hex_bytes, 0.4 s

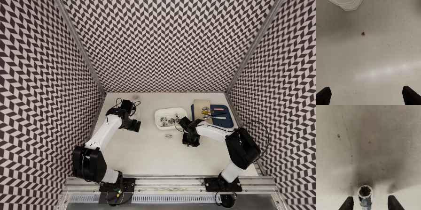R 200 861 345, 1 100 -2, 96 -2 -27, 41. L -187 744 413, 5 97 24, 98 1 -21, 89. Camera 882, -1 78 63, 100 2 0

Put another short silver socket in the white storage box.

7EB8168437D87E68008B680080080080080080000F
